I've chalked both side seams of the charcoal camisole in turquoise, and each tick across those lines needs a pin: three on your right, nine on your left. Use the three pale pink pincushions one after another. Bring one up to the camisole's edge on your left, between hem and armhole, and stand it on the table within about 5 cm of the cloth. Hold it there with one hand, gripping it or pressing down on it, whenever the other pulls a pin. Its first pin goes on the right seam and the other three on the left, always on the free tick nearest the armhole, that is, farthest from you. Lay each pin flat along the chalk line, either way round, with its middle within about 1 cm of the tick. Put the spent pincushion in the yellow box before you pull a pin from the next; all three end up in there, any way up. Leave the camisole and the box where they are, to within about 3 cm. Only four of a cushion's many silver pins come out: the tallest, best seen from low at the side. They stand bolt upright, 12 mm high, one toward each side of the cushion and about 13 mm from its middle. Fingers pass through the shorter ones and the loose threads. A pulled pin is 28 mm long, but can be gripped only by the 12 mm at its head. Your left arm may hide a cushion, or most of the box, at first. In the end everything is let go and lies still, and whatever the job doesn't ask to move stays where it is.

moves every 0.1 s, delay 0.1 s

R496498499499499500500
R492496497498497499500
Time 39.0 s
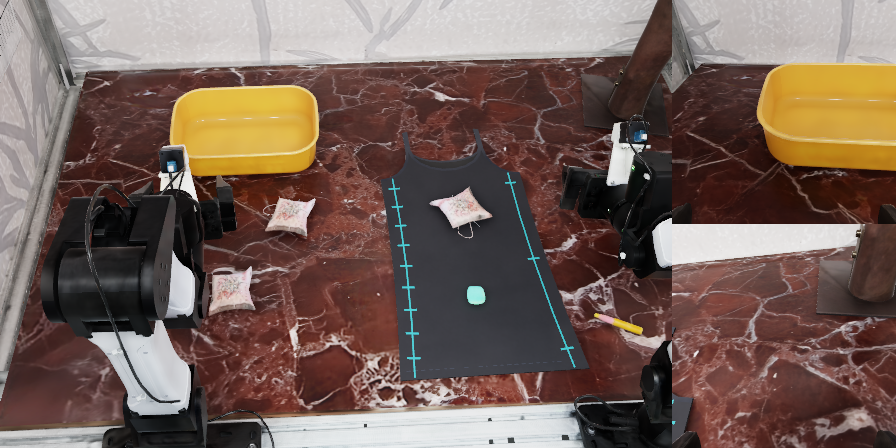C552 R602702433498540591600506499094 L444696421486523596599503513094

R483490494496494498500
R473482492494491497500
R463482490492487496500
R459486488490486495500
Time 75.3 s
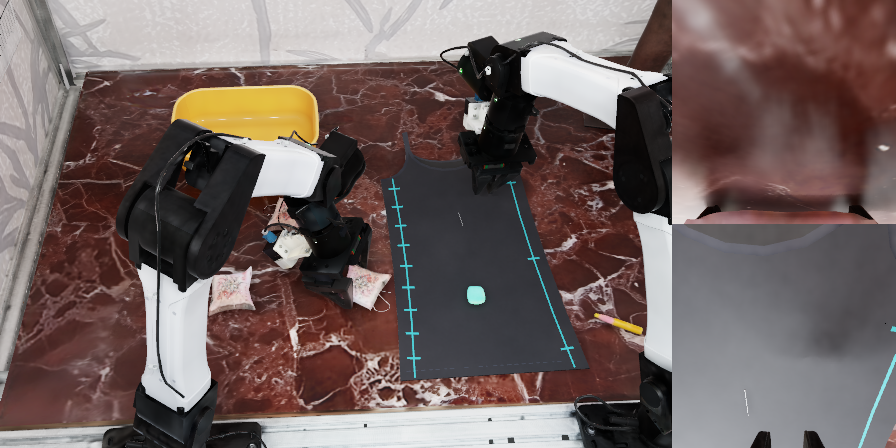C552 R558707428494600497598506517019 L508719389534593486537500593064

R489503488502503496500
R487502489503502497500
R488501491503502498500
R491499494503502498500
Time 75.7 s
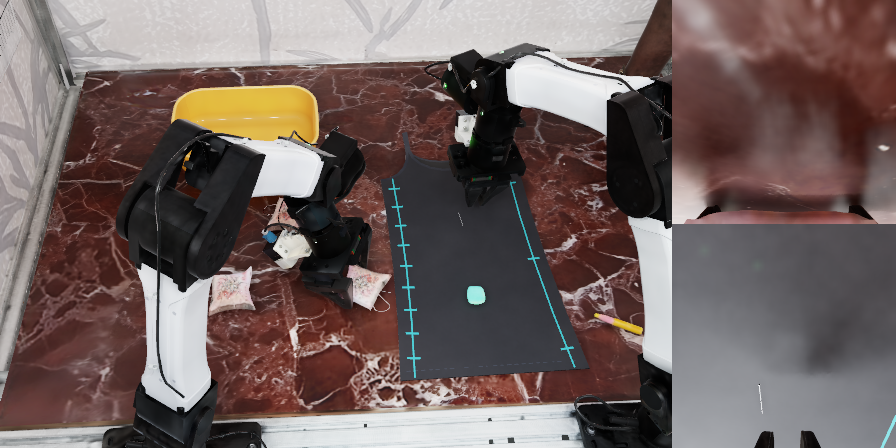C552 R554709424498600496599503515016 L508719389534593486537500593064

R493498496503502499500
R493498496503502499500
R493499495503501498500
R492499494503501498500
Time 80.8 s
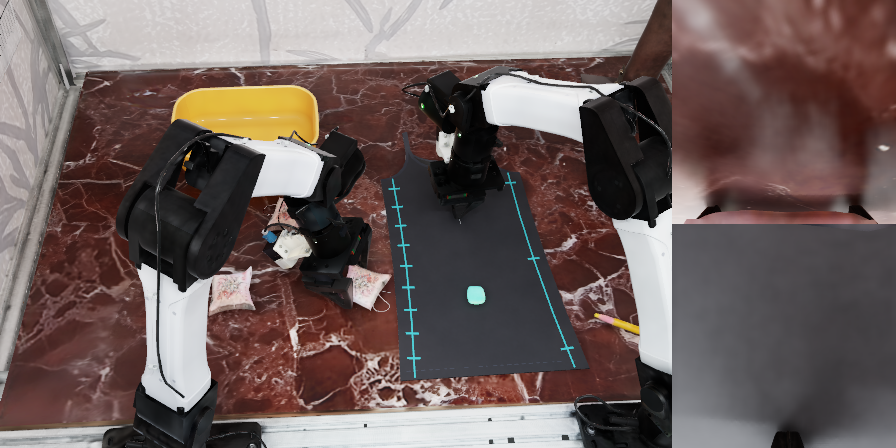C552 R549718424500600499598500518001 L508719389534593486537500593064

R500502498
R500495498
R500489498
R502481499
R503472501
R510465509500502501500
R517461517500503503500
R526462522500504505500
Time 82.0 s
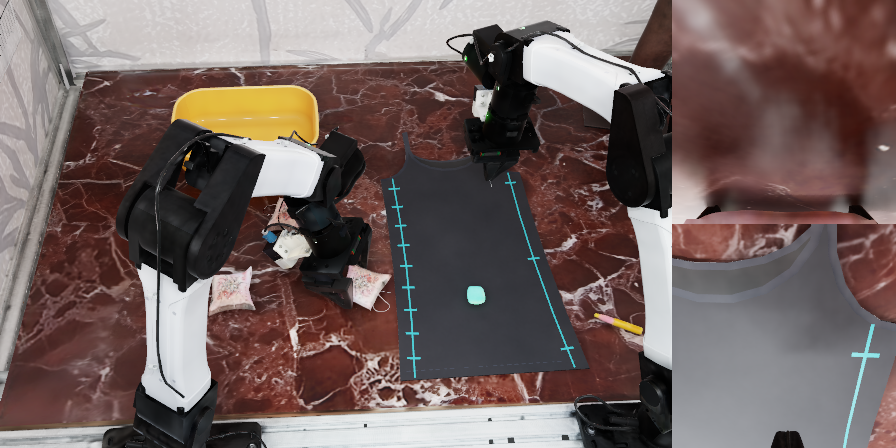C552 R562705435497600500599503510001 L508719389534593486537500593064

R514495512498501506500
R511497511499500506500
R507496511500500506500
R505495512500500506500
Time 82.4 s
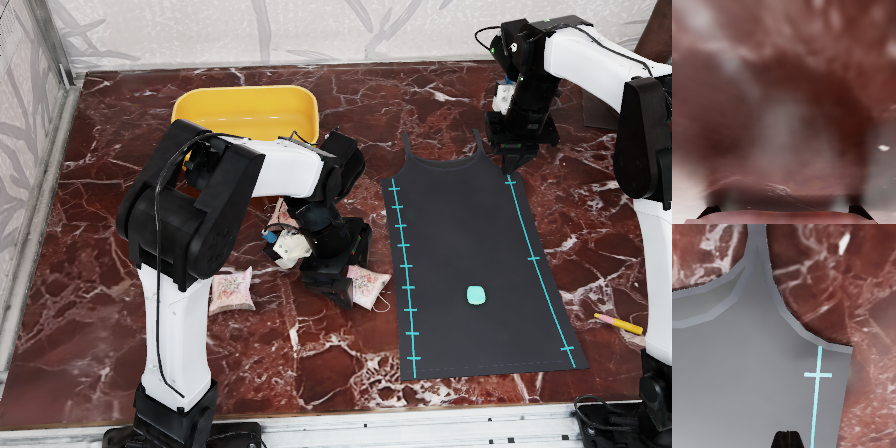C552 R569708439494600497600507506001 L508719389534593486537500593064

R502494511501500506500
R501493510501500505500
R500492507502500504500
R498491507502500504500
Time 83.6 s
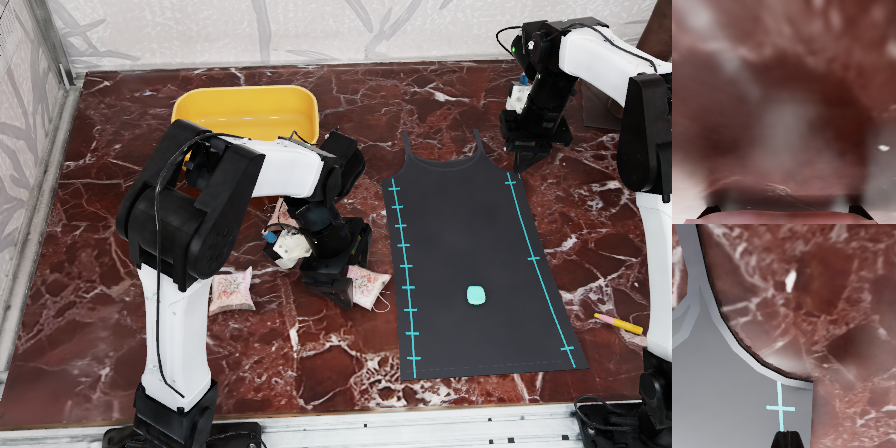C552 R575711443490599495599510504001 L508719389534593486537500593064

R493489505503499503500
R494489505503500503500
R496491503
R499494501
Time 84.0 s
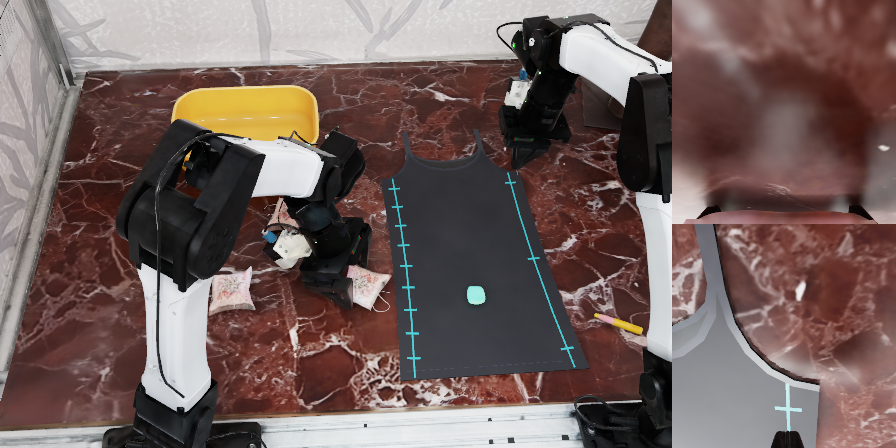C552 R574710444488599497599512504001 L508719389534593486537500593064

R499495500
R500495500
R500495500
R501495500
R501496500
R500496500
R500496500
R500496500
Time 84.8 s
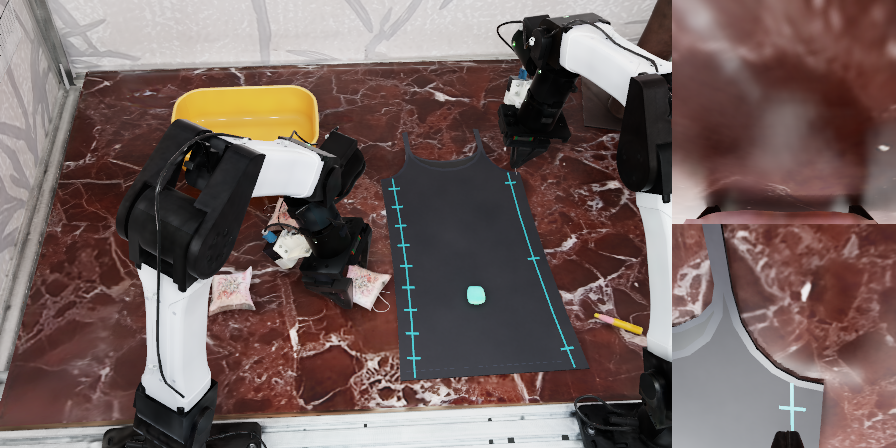C552 R573709445487599497599514504001 L508719389534593486537500593064

R501498500
hold
hold
R500502499
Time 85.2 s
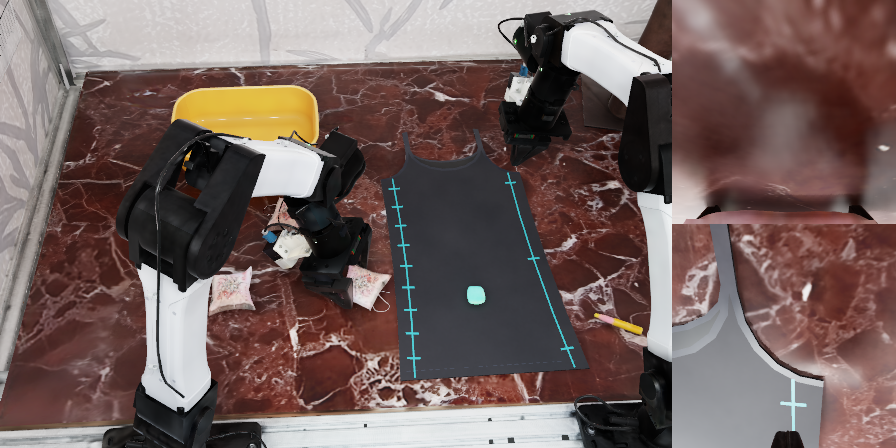C552 R573708445486599498599514505001 L508719389534593486537500593064

R500502499
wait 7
R500506500
R500512500
R500511500
R500511501
R500511502
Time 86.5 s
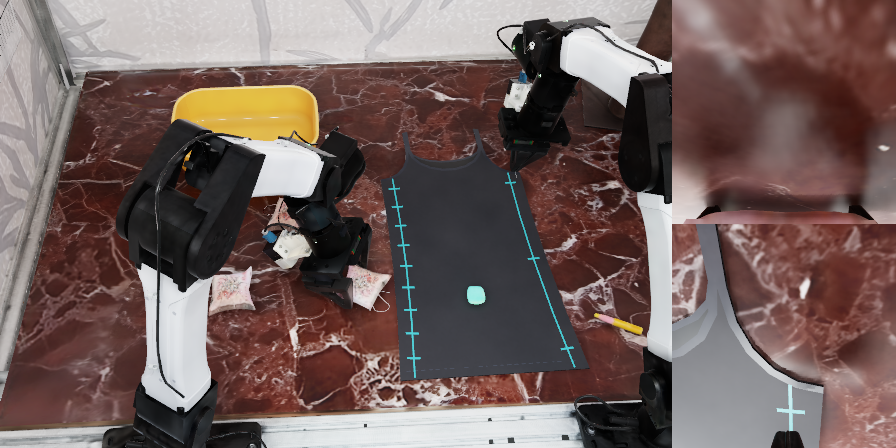C552 R573711444487599497599514504001 L508719389534593486537500593064

R500512502
R499512502
R499509502
R500511501
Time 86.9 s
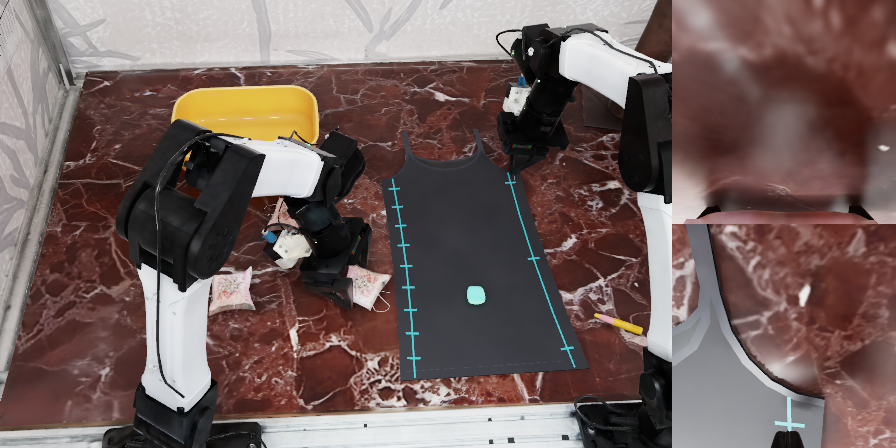C552 R573713444486599498599514505001 L508719389534593486537500593064

R500512501
R500513501
R500511501
R501511500
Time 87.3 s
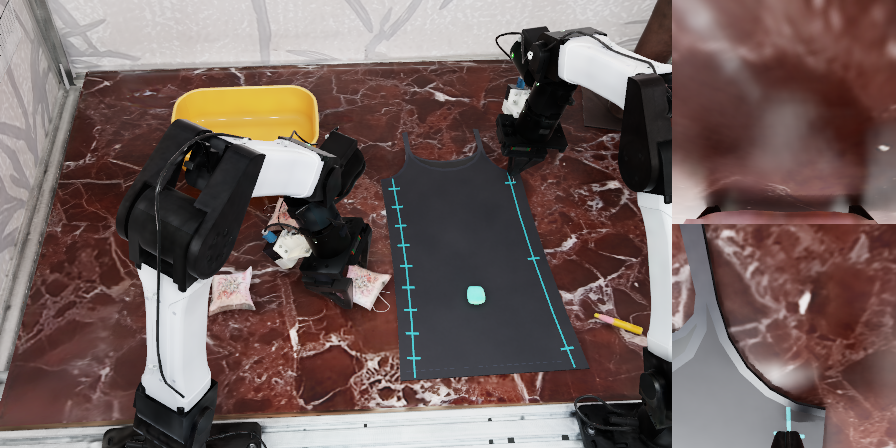C552 R573715445486599499599514505001 L508719389534593486537500593064

R500509499
R500509499
R500509498
R501508499
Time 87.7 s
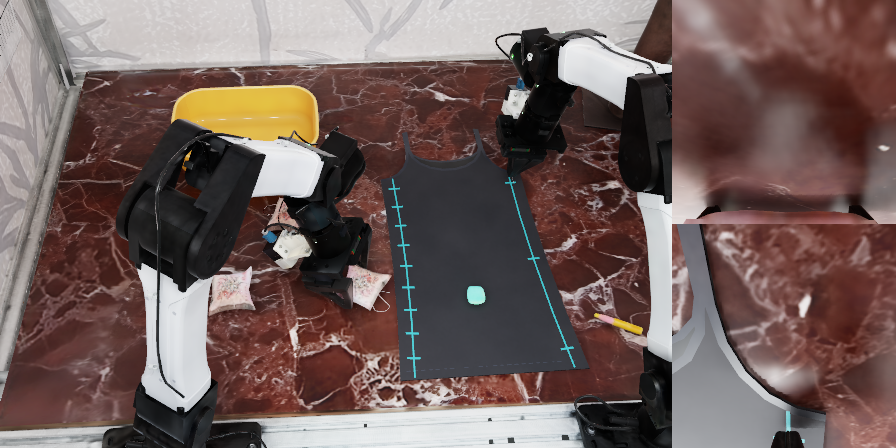C552 R573715445486599500599514505001 L508719389534593486537500593064

R501508499
R501508498
R500508498
R500507498
R501505499
R501502499
hold
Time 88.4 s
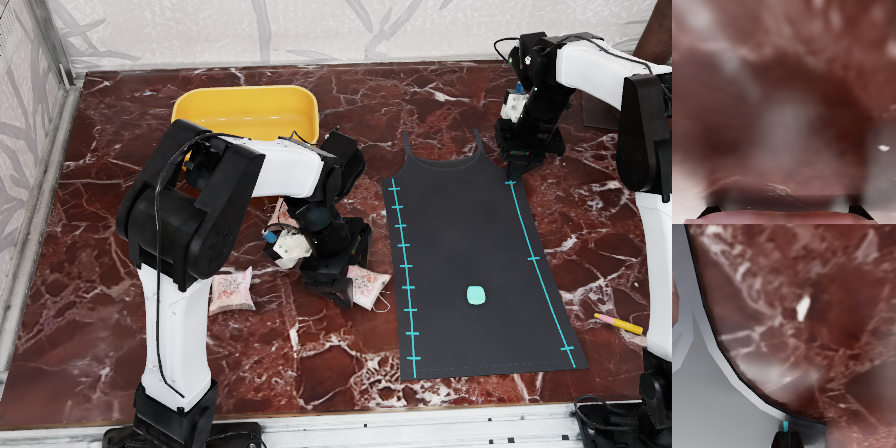C552 R573717444486599498599514505001 L508719389534593486537500593064

hold
R500499500500500500519
R500499500500500500519
R500499500500500499513
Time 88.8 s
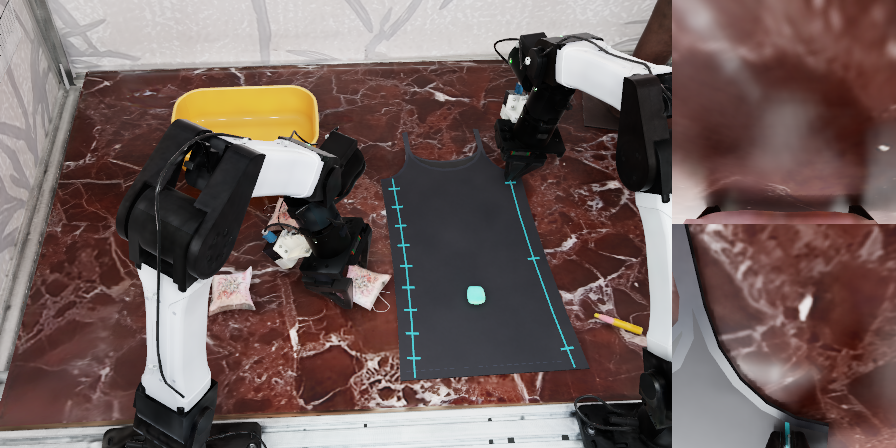C552 R572717444485599498599515505012 L508719389534593486537500593064

R504500500
R504500500
R504500500
R504495500
R505490499
R505481498
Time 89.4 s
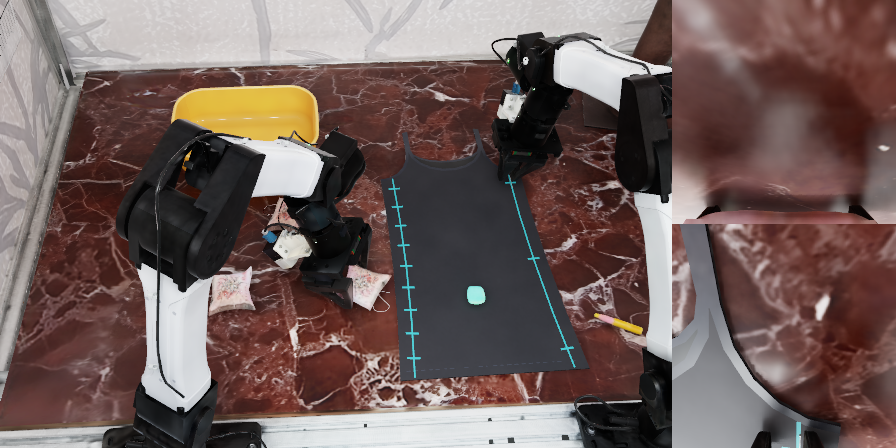C552 R572717444486599498599514505019 L508719389534593486537500593064

R502471498
R498468500501500503500
R496468501502499504500
R495473500502499504500
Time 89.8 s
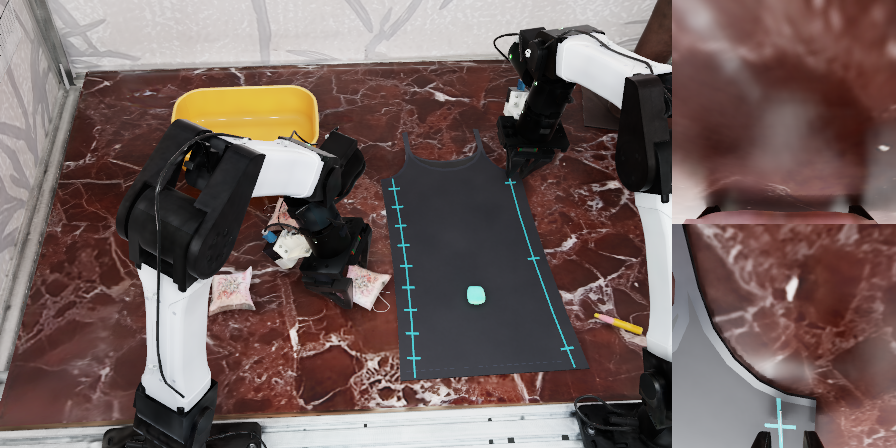C552 R574714443490599495599510504019 L508719389534593486537500593064

R495477501502499505500
R494479502503499505500
R494480504504499505500
R493480504504499505500
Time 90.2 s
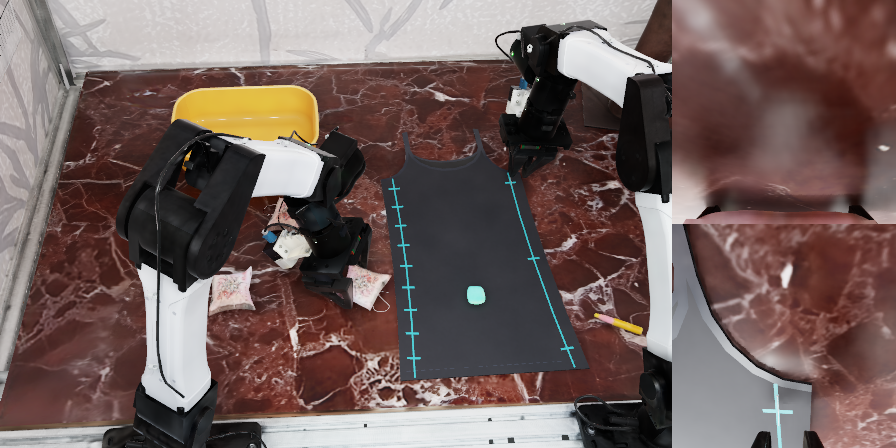C552 R575713442491599494599510504019 L508719389534593486537500593064

R492480504504499505500
R493481504504499505500
R494484503504499504500
R495490502502499503500
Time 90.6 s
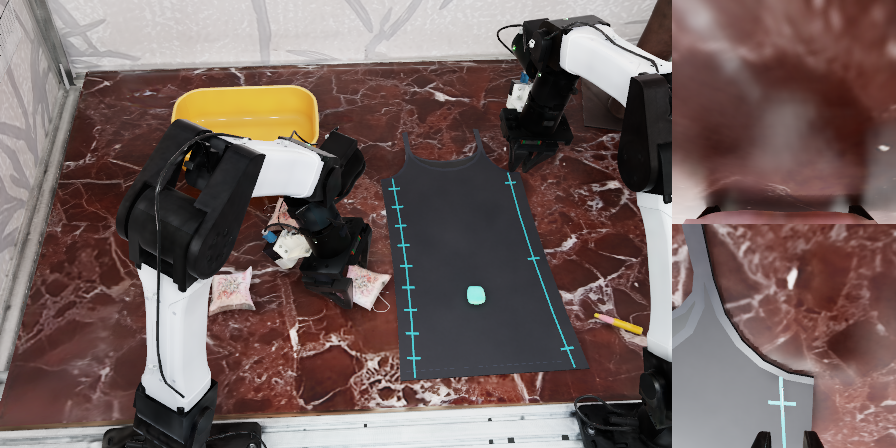C552 R574709443489599496599511504019 L508719389534593486537500593064

R497498501
R498503500
R500505499
R500505499
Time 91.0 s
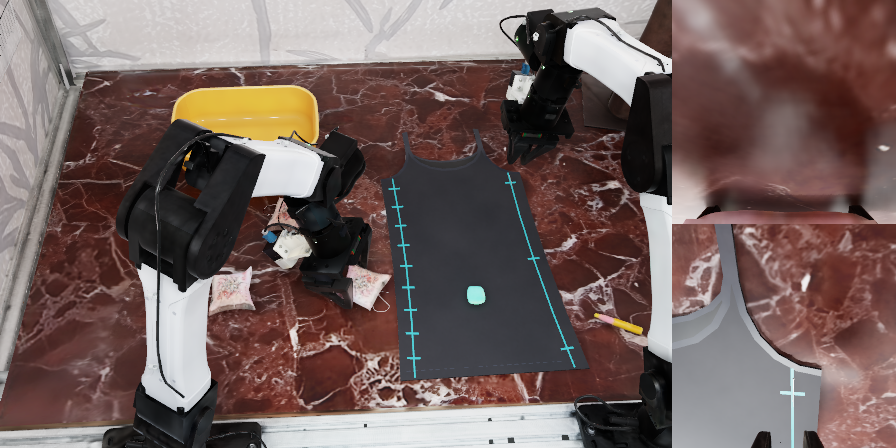C552 R573707444487599498599513505019 L508719389534593486537500593064

R500505499
R500505499
R500505499
R501505499
R501505499
R501504499
R499503497500499500500
R497502495501499501500
R492500489504497502500
R488493487508495504500
R481481486514493506500
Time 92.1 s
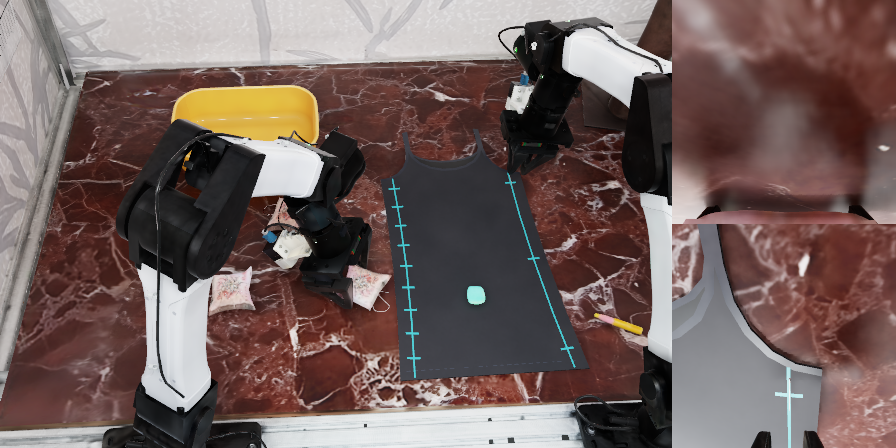C552 R574711440487599495599513505019 L508719389534593486537500593064

R474471489519491508500
R470471489521490509500
R469476488521489510500
R467482485521489510500
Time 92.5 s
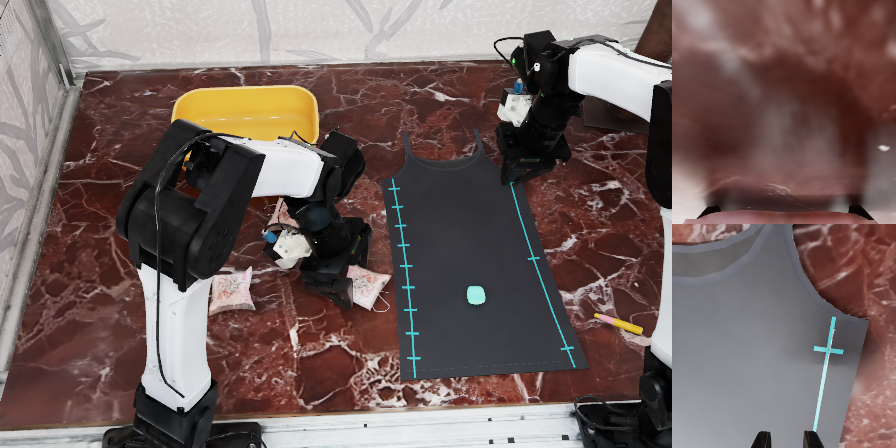C552 R568706432482598504597517515019 L508719389534593486537500593064

R466484483522488511500
R463484482524487512500
R461482482525487513500
R469482493521491511500
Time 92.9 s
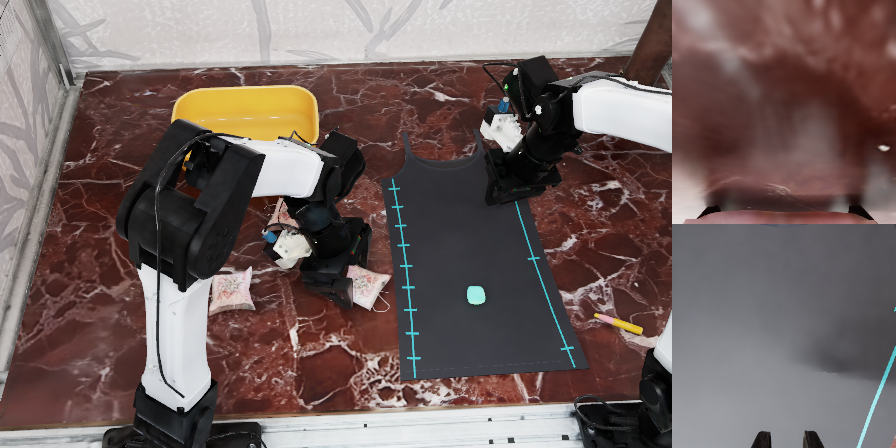C552 R560706421474595515593521530019 L508719389534593486537500593064

R468482494522491511500
R467484491522490512500
R472487489519491510500
R469484488520491511500
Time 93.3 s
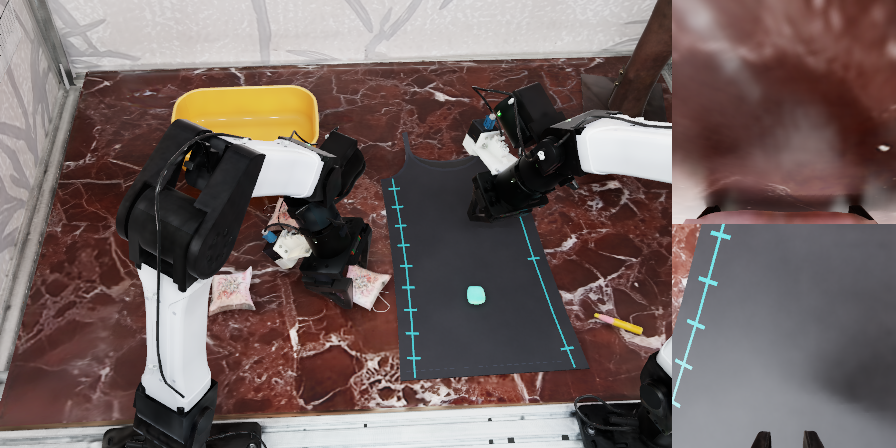C552 R553705413465590525588522543019 L508719389534593486537501593064

R467483489523491512500
R472485490520492511500
R470484489521492511500
R468482490523492513500
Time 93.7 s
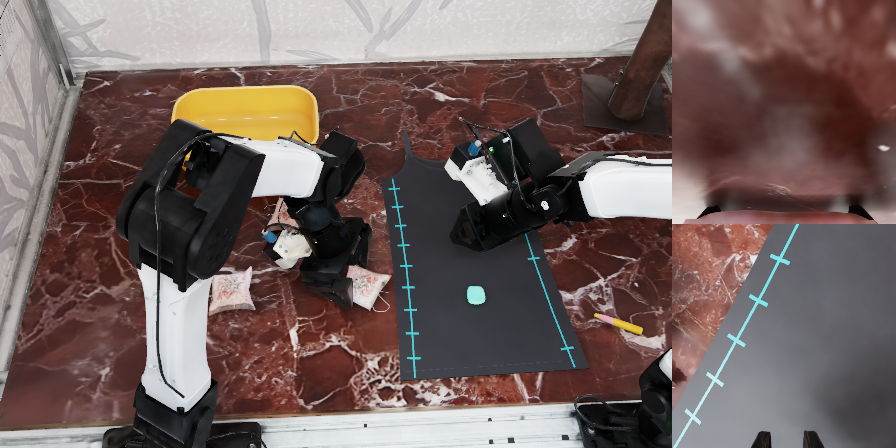C552 R545706405455584532580522556019 L508719389534593486537501593064

R473484491520494511500
R471484489521493512500
R468482489523493514500
R472483491520494513500
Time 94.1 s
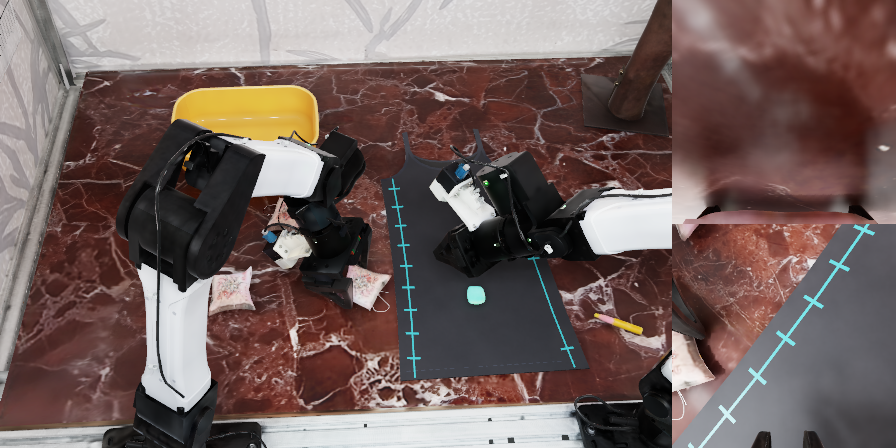C552 R538708397447576537573518566019 L508719389534593486537501593064

R470483489521493514500
R468482490523493516500
R472484491520494514500
R473487490519494513500
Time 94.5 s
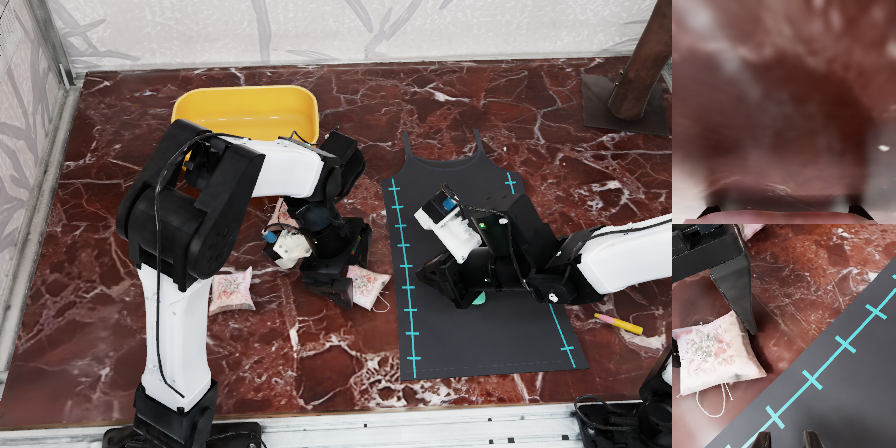C552 R531709389437567540563514576019 L508719389534593486537500593064

R475485495518496514500
R476487492517496513500
R480486495515497512500
R482482498514498512500
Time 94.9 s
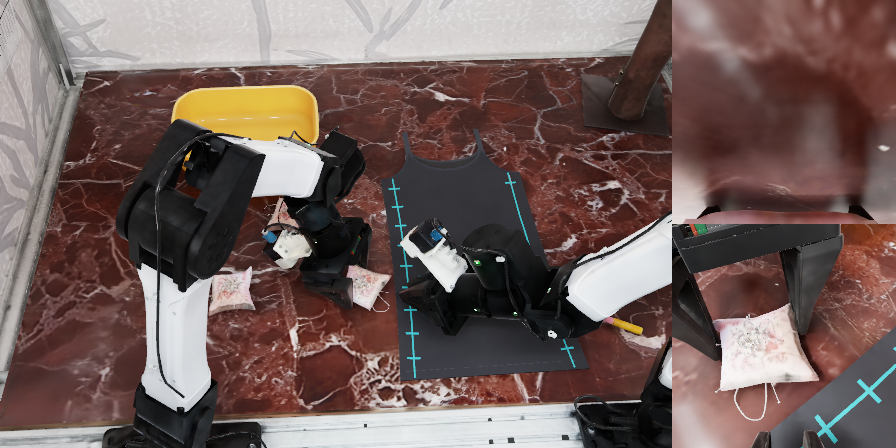C552 R525712384430559541556508582019 L508719389534593486537500593064

R484481499513499512500
R487483498511499511500
R489485498510499510500
R490485498509499509500
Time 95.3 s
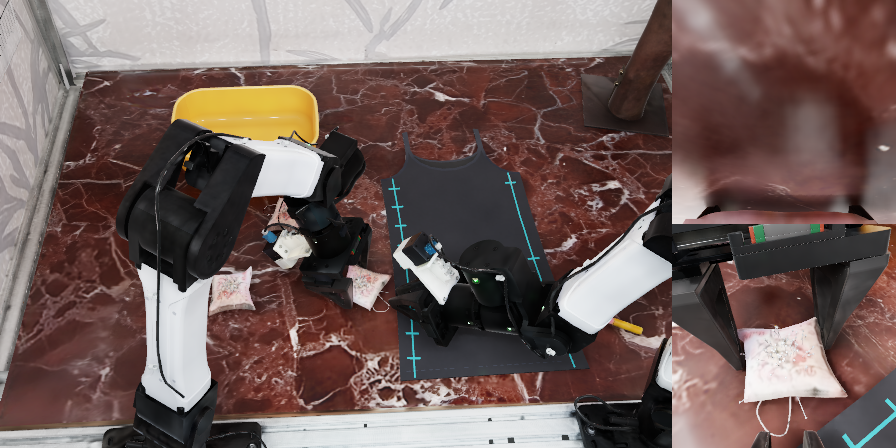C552 R522712381426552543552504585019 L508719389534593486537500593064

R491485500508500508500
R492486499507500508500
R492487498507500508500
R494489498507500507500
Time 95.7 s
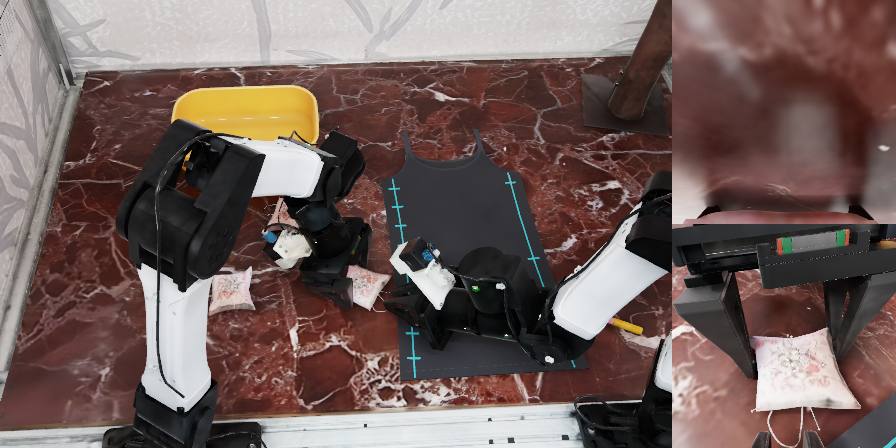C552 R520712380424548543551502586019 L508719389534593486537500593064

R495488499506500506500
R497486502505501506500
R497486502504501506500
R498487502504501506500
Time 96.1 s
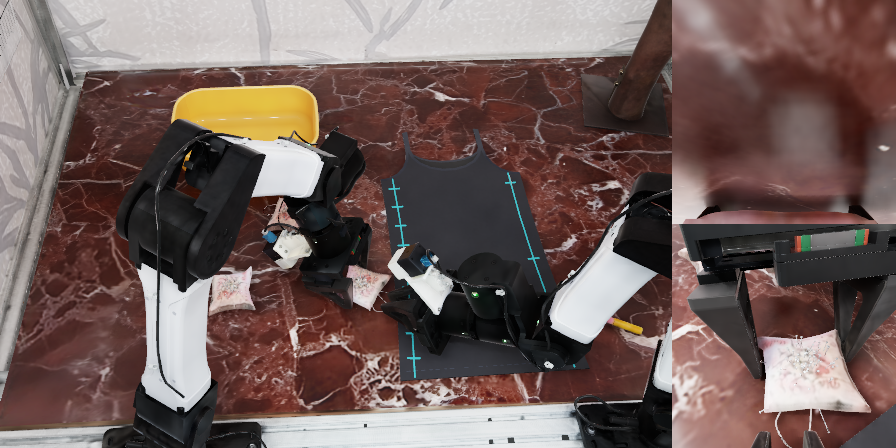C552 R519713380423547543549501587019 L508719389534593486537500593064

R498487502504501506500
R498489502503501505500
R498491501502501504500
R498494500
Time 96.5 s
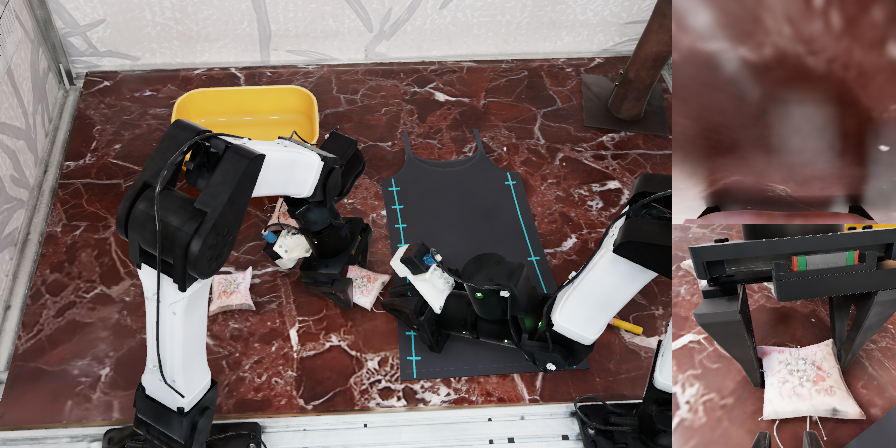C552 R519711380422544545550500587019 L508719389534593486537500593064

R499497500
hold
hold
hold
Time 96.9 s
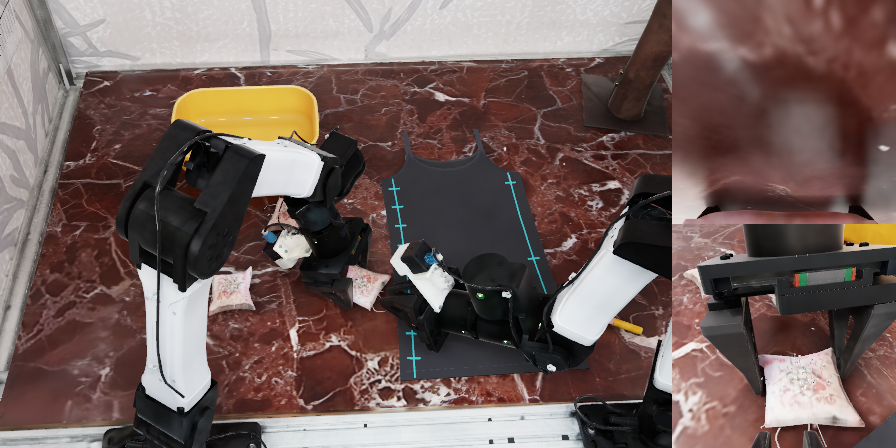C552 R518709380421541546550500587019 L508719389534593486537500593064

hold
R496502504
R491502508
R486503513
R482502515
R485502513
R488504510
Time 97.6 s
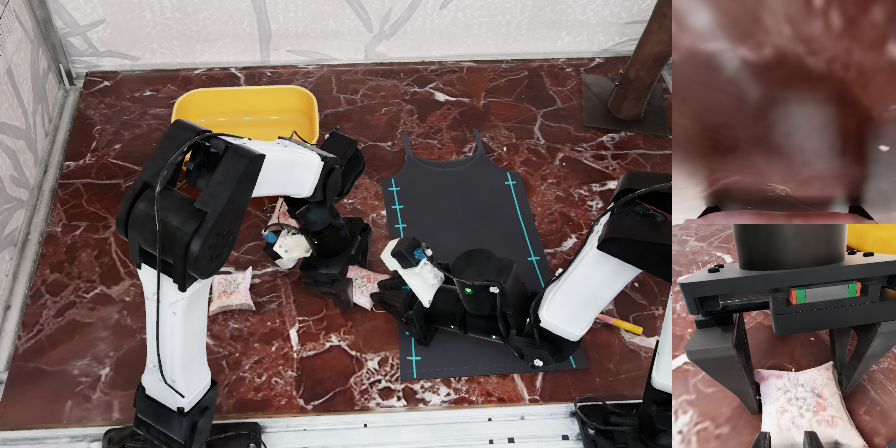C552 R515710383421540547551500586019 L508719389534593486537500593064

R489505507
R490506507
R492505505
R492506505
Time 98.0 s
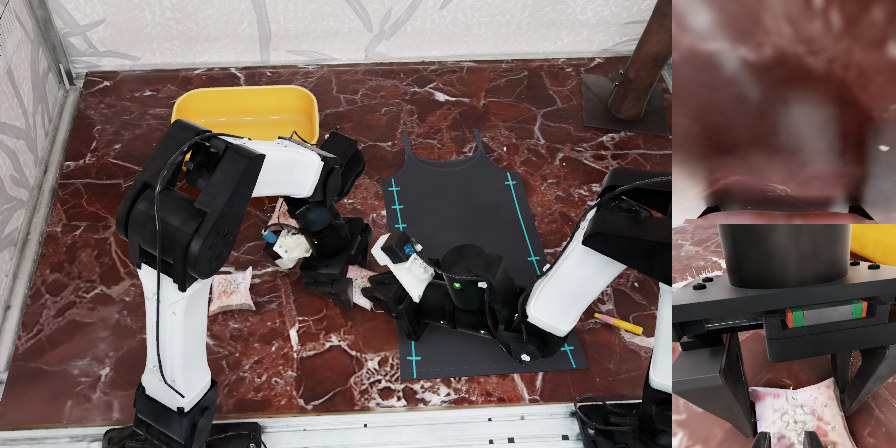C552 R512710385421540547551500586019 L508719389534593486537500593064

R491506505
R490506506
R493504505
R496504504
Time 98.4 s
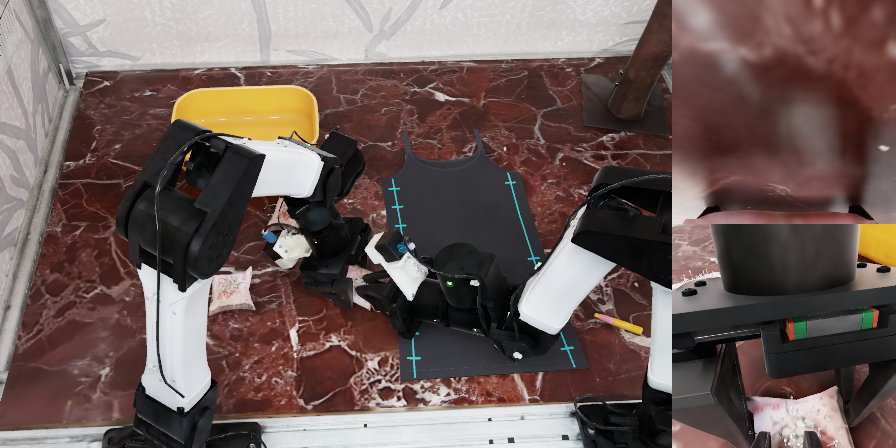C552 R510711386421540547551500586019 L508719389534593486537500593064

R498504503
R497504502
R497504502
R497504502
R498504502
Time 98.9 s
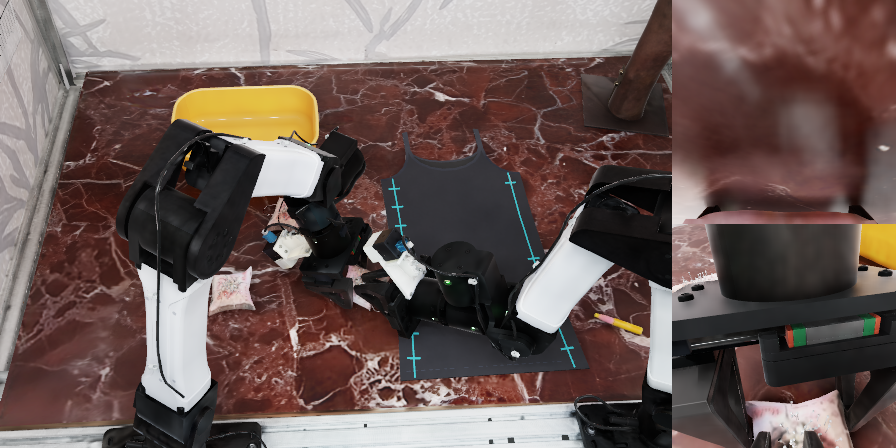C552 R509711386421540547551500586019 L508719389534593486537500593064

R499503501
hold
hold
hold
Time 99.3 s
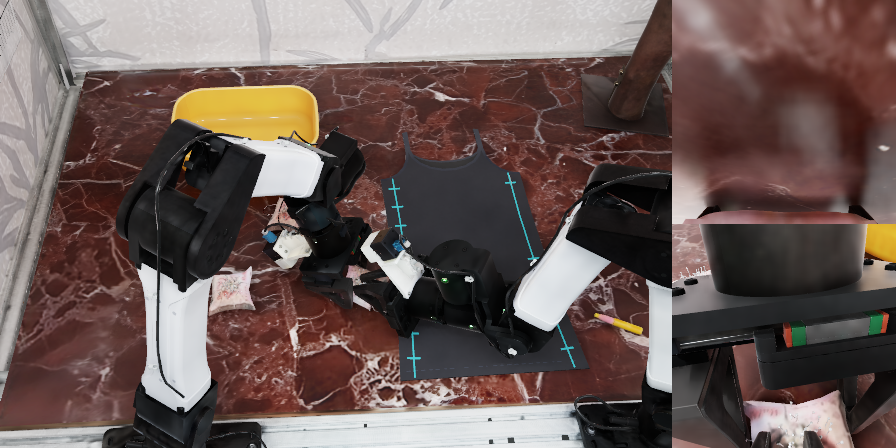C552 R509712387421541546550500586019 L508719389534593486537500593064

hold
hold
R500500500500500500482
R500500500500500500482
R500500500500500500495
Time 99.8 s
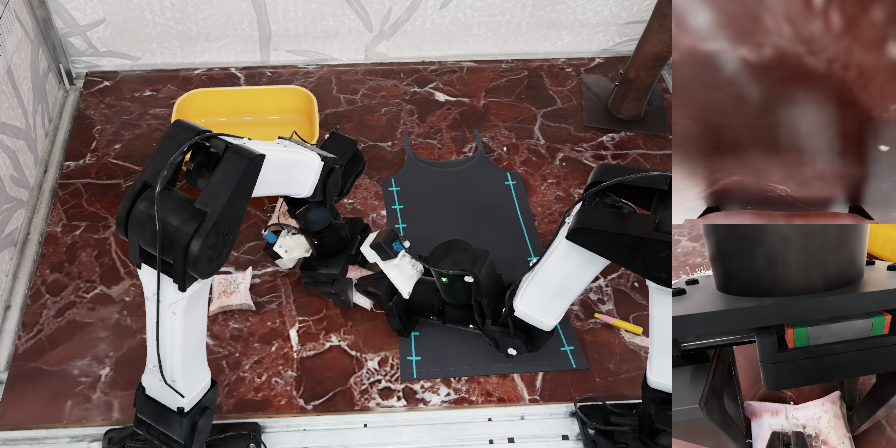C552 R509712387421541545550500587004 L508719389534593486537500593064

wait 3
R501495501
R501491500
R503484499
R505477498
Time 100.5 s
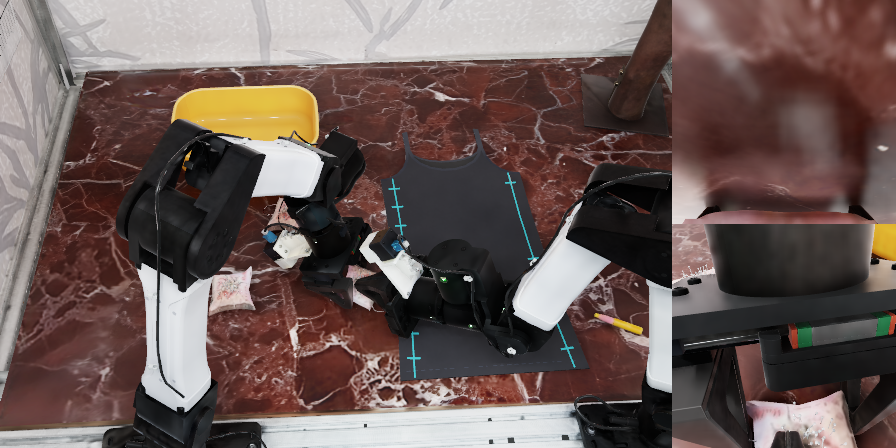C552 R509712386421542545550501587001 L508719389534593486537500593064

R517477491
R529481484
R538491487496503497500
R538494495493505495500
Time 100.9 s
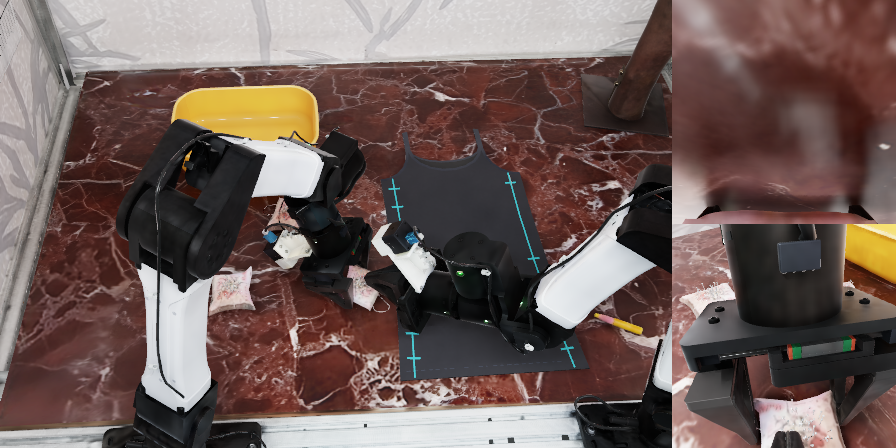C552 R514705384421541545550501587001 L508718389534593486537500593064

R527496514488510493500
R521503526482513491500
R513510533478514489500
R509510535476514489500
